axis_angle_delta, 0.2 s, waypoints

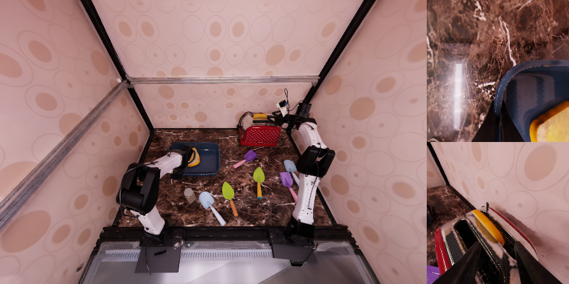R 646 -333 229, 70 62 -35, 68 -72 9, 53. L 308 297 56, 11 43 -89, 99 0 12, 4. Camera -54 64 798, 64 -1 -77, -1 -100 0

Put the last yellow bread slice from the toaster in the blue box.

right position: 1.3 1.3 -1.1; rotation: 0.19 0.65 0.74 0.4; gripper: 5.4
left position: 0.0 0.0 0.0; gripper: 0.0
